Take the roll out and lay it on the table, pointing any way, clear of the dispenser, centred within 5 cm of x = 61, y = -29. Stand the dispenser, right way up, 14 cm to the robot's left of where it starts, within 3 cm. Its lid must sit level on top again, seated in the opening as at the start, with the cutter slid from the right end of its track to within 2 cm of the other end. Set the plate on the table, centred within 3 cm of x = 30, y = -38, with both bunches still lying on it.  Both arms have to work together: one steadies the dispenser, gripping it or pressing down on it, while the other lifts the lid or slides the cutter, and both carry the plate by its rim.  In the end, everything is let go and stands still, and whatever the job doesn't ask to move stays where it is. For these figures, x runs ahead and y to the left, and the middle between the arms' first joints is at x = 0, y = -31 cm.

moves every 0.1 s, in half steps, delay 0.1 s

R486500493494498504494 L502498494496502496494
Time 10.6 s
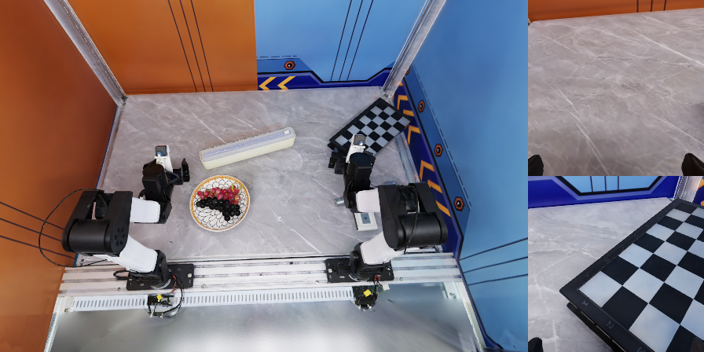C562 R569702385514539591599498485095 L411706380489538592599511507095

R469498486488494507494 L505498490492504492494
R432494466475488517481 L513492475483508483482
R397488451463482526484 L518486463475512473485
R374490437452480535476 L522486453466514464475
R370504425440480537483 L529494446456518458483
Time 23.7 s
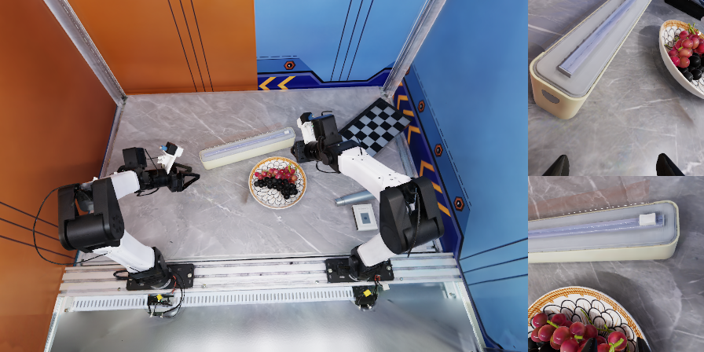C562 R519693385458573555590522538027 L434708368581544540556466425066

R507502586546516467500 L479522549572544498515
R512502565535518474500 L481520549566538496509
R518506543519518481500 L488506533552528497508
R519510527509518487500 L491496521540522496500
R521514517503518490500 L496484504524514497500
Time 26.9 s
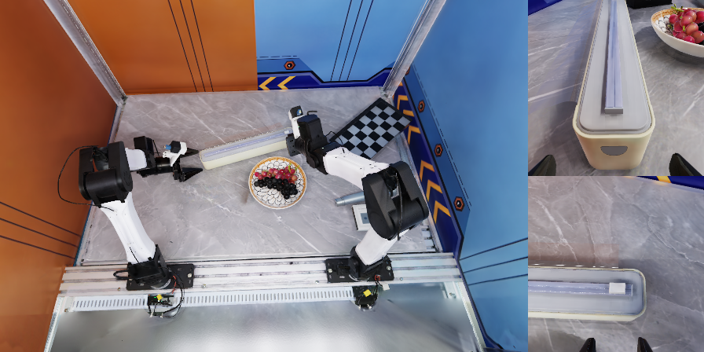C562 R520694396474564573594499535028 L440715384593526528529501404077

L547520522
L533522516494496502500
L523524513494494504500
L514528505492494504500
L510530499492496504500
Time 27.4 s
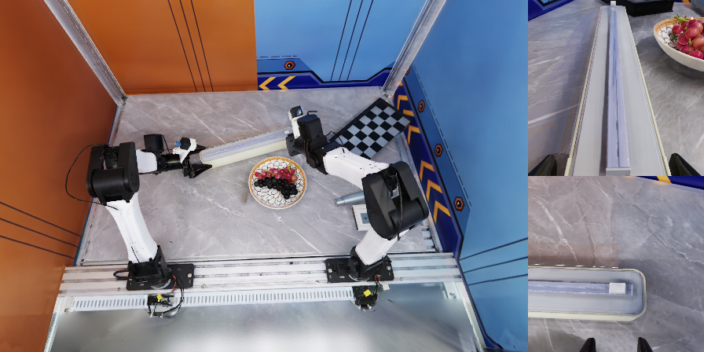C562 R520694396474564573594499535028 L445714387593525528529501404077

L508530498492496504500
L508530496494498504500
L508530496494498504468
L508530496492498504468
L508528494492498502483
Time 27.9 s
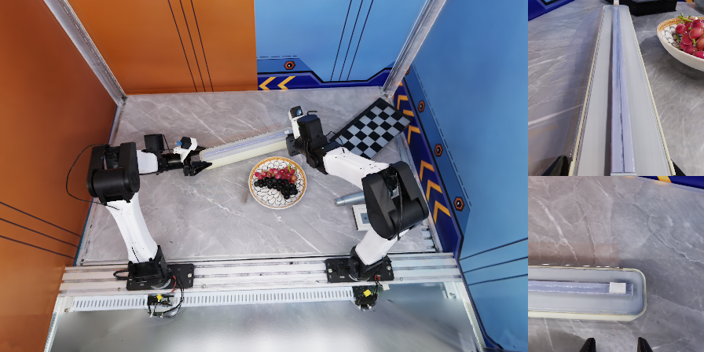C562 R520694396474564572594499535028 L445714388592525529530501404052

L506528496494498502493
L504528494494498502493
L504526494492498504493
L504524494492498504490
L504524492492498504490
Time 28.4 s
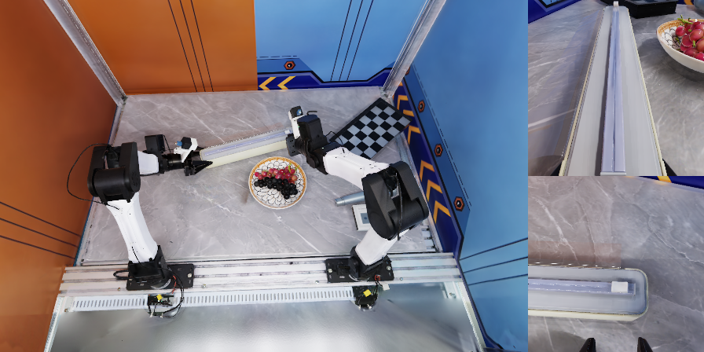C562 R520694396474564572594499535028 L446714388593523529530502405052

L502524492492498504490
L502524492492498504490
L502524492492500504490
L502524492492500504490
L502524492492500504490
L502524494492500504490
R498502506 L502524494492500504490
R497504512 L502524494492500504490
R491510526500504500500 L502524494492498504490
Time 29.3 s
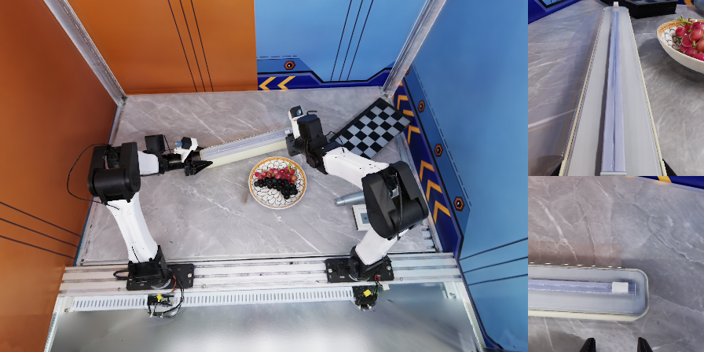C562 R519694397474564572594499535028 L446714388593523529530502405052

R488516539 L502524494492498504490
R487520551500506500500 L502524494492498504490
R487520557502508502500 L502524492492498504490
R489516557504508502500 L502524492492500504490
R493514554504510502500 L502524492492500504490
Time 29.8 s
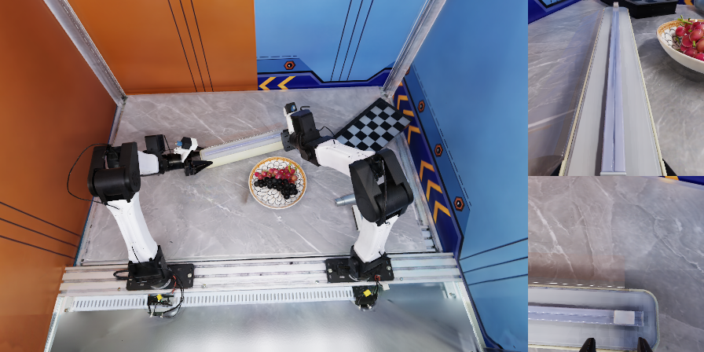C562 R516700405475566571594499535028 L446714388593523529530502405052

R496514546506510502500 L502524492492498504490
R502514538506510502500 L502524494492498504490
R507514526506508502500 L502524492492498504490
R509516518504508502500 L502524492492500504490
R511518511502506500500 L502524492492500504490
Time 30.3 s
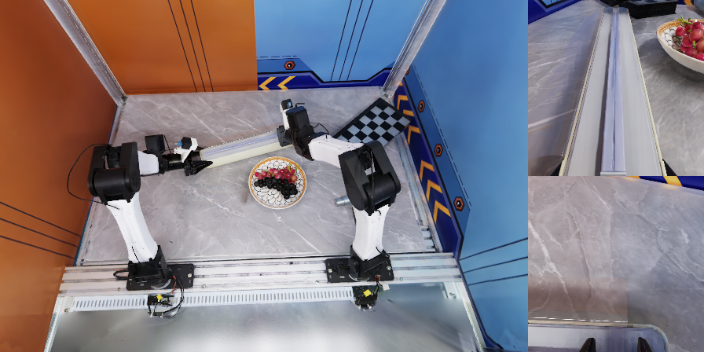C562 R513702411475564573594499533028 L446714388593523529530502405052

R512518507500506500500 L502524492492498504490
R514518505498506498500 L502524494492498504490
R514516503498506498500 L502524492492500504490
R514516501498506498500 L502524492492500504490
R514516501498506498500 L502524492492498504490
R516516501498506498500 L502524494492498504490
R514516501496506498500 L502524492492500504490
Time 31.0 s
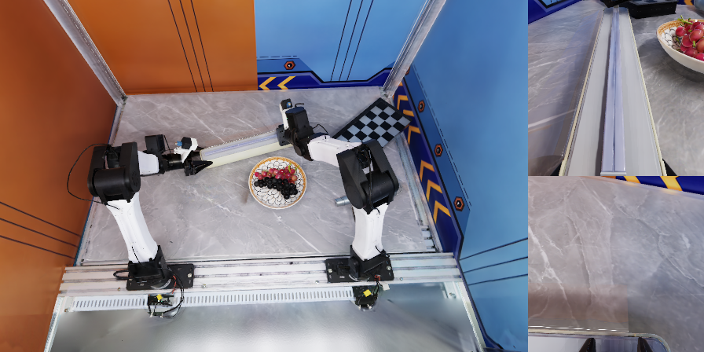C562 R513703412475562574594500533028 L446714388593523529530502405052

R510516497496504498500 L502524492492500504490
R510514495496504498500 L502524492492498504490
R508514496496502496500 L502524494492498504490
R508514494 L502524492492498504490
R508514494 L502524492492500504490
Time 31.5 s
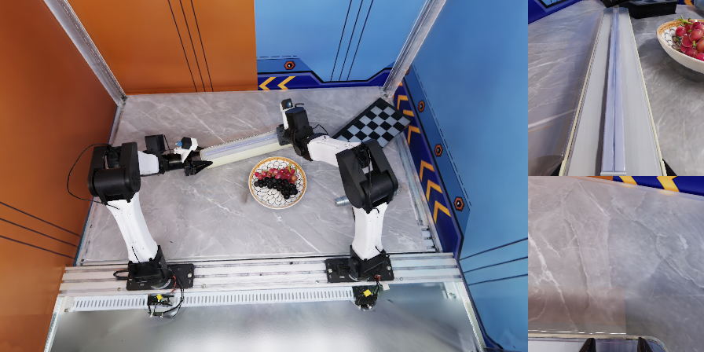C562 R513703413476562575595500532028 L446714388593523529530502405052

R506514494 L502524492492500504490
R506514494 L502524492492498504490
R506512494 L502524494492500504490
R506512494 L502524492492500504490
R506512494 L502524492492498504490
R506512494 L502524494492500504490
R506512494 L502524492492498504490
R506512494 L502524494492498504490
R506512494 L502524492492500504490
R504510496 L502524492492500504490
R504508496 L502524492492500504490
R498506494 L502524494492498504490
R494504492 L502524494492500504490
R473502485 L502524492492500504490
R453500480498498500500 L502524492492498504490
R426502472500492500500 L502524494492498504490
R394504464500484504500 L502524494492498504490
R374504457502478508500 L502524494490498505490
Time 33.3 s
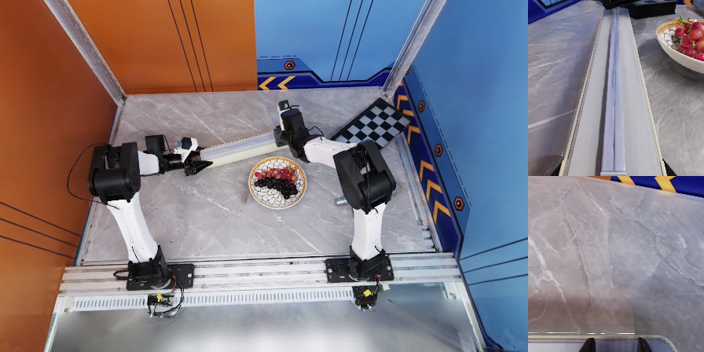C562 R508703411478561576595495531028 L446714388593523529529502404052

R367506453503474510500 L502524494492498504490
R367506453503472510500 L502524494492498504490
R367508453501470510500 L502524494492498504490
R365508453501470510500 L502524494492498504490
R365510453501470512500 L500524494492498504490
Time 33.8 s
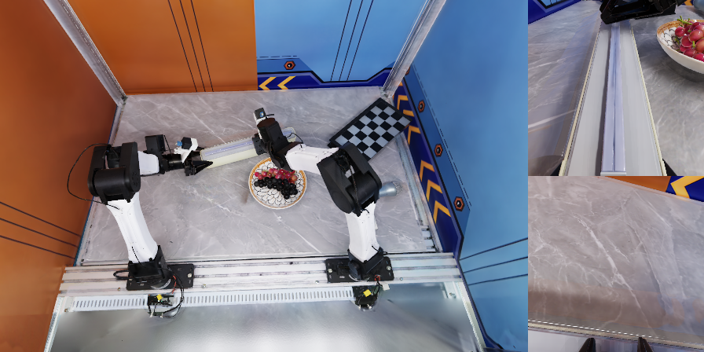C562 R487703404468557575590495543028 L446714388593523529530502404052

R367512451501470510500 L502526494492498504490
R369514451501470510500 L502526494492498504490
R369516451501470510500 L502524494492498504490
R371518451501470510500 L502524494492498504490
R373518451500470508500 L502524494492498504490
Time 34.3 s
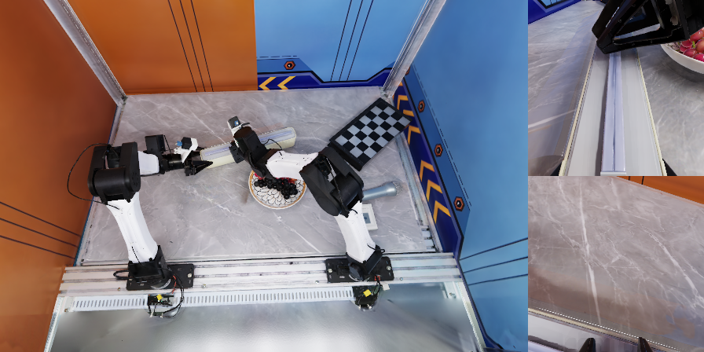C562 R465703397455552572583496555028 L446714388593523529530501404052

R377518452500470508500 L502524492492498504490
R379520450498472506500 L502524494492498504490
R379520450498472504500 L502524492492498504490
R397522455496478502500 L502524494492498504490
R418522462494482500500 L500524494492498506490
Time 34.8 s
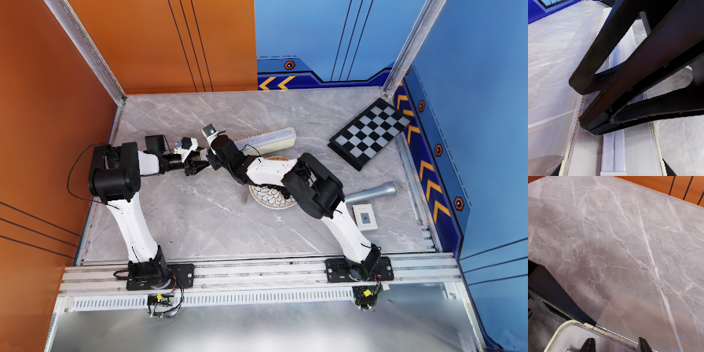C562 R444703391444547568576497565028 L446714388593523529530502404052

R446522471494488498500 L502526494492498506490
R463520476494490498500 L502526492492498504490
R473522479494492498500 L500524494492498504490
R475522479492490498500 L502524494492498506490
R479516475492490500500 L500524494492498506490
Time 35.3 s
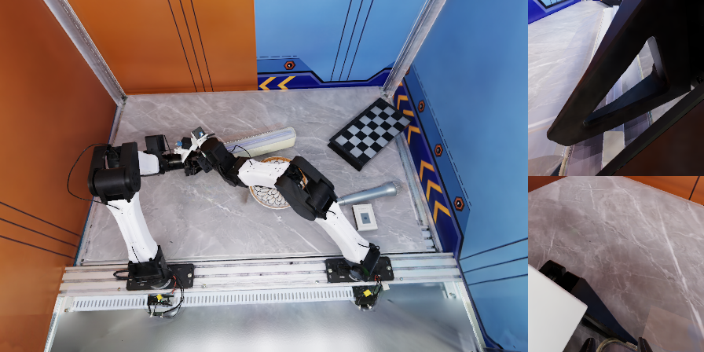C562 R439703390444547568575496565028 L446714388593523529530502404052

R480510471492490500500 L500524494492498504490
R488496459492490500500 L502524494492498504490
R495480448492490500500 L502526494492498504490
R510464429488492497500 L500524494492498506490
R517452413484494493500 L500524494492498506490
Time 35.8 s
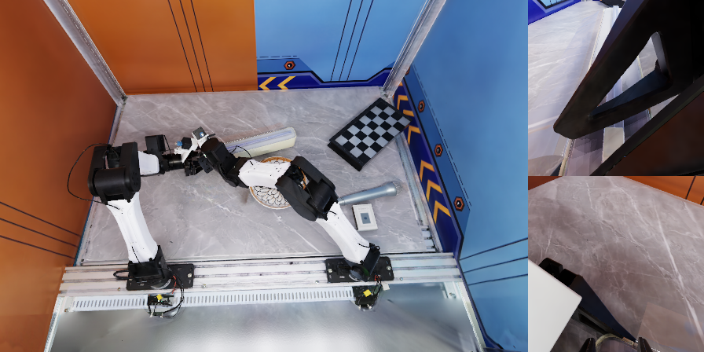C562 R443704388446551567576495565028 L446714388593523529529502404052

R517438407482496495500 L500526494492498506490
R517428411482498497500 L500524494492498506490
R507416438490500507500 L498524494492498506490
R496404460497500514500 L500524496492498506490
R483398483505500522500 L498524496492498506490
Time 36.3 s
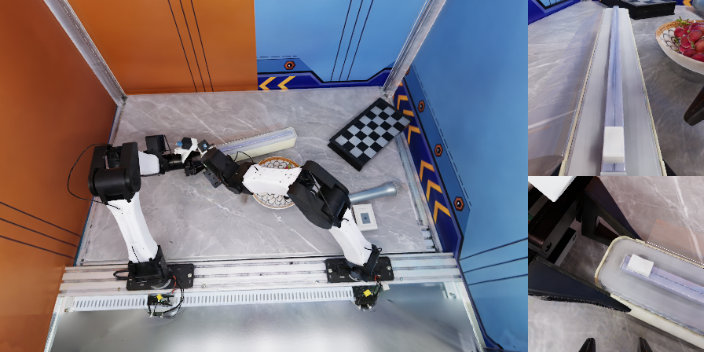C562 R451706373456569558575493565028 L446714388593523529529502404052

R474400493509500524500 L500524496492498506490
R466400498511498527500 L500524496492498506490
R462400500513498527500 L498524496492498506490
R458396500514496529500 L498524496492498506490
R458396500514496529500 L500524496492498506490
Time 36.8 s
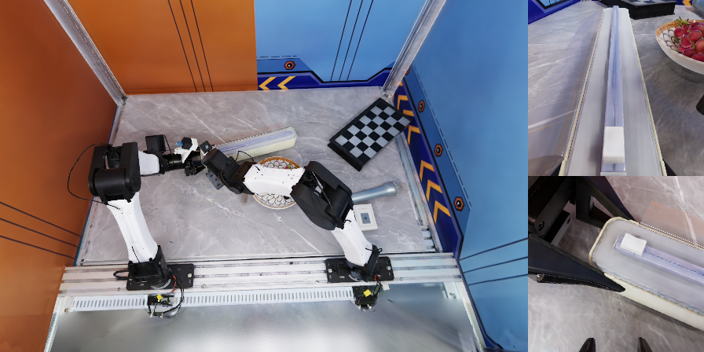C562 R453706372458571557576493564028 L446714388593523529529502404052

R458400502514496529500 L500524496492498506490
R464418506511498525500 L498524496492498506490
R472446507509498520500 L500524496492498506490
R482476505505498510500 L500524496492498504490
R492496500 L498524496492498504490
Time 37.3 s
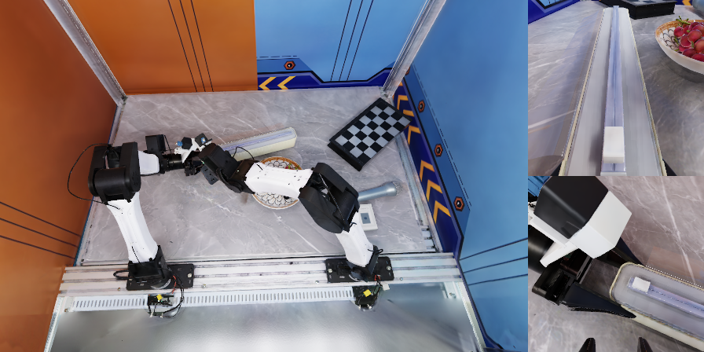C562 R448694372450561561576498565028 L446714388593523529529502404052

R496504500 L498524496492498504490
R498504498 L500524496492498504490
R498506498 L498524496492498504490
R500508498 L498524496492498504490
R500506500 L498524496492498506490
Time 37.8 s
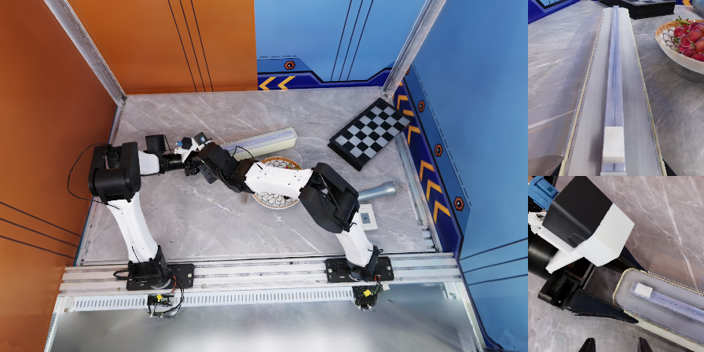C562 R448693372449561561576499565028 L446714388593523529529502404052

R500506500 L498524496492498506490
R500506500 L500524496492498504490
R502508500 L500524496492498504490
R502510500 L498524496492498504490
R502510500 L498524494492498504490
R502508500 L498524496492498504490
R502508500 L498524496492498504490
R502508500 L500524496492498504490
R502508500 L498524496492498504490
R518508499498502498505 L498510496492498504490
R536506500498506498505 L498498496492498504490
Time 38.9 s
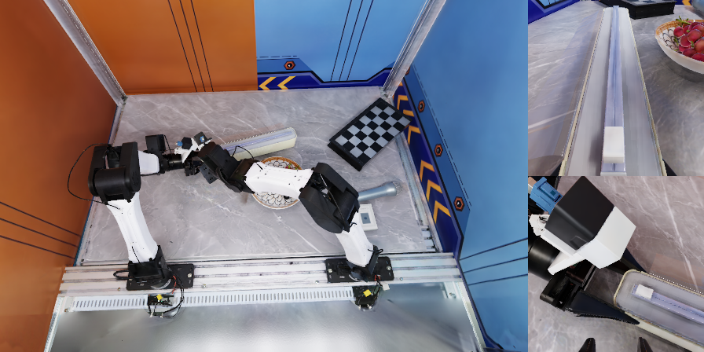C562 R447693372449560561576499565030 L446714388593523528529502404052

R582502502496512496512 L498492496492498504530
R622488503496518498510 L498488496492496504530
R653462512498524502516 L498474496496498504520
R663446521500530506511 L496452500
R665452519500530506516 L492414502506502508500
